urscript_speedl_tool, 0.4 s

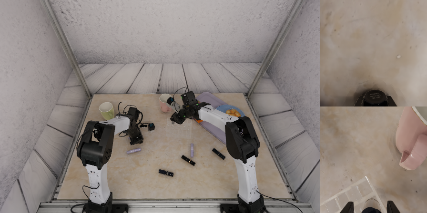R 78 793 610, -51 77 38, 60 0 80, 36. L -119 873 502, 25 96 12, 38 2 -93, 19. Camera 887, 0 75 66, 100 0 0

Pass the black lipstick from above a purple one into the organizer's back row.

speedl(in_tool([0.043, -0.020, -0.128, -0.22, 0.19, -0.19]), a=5) # right
rq_move(138) # right
speedl(in_tool([0.033, -0.010, -0.082, 0.16, 0.14, 0.02]), a=5) # left
rq_move(255) # left
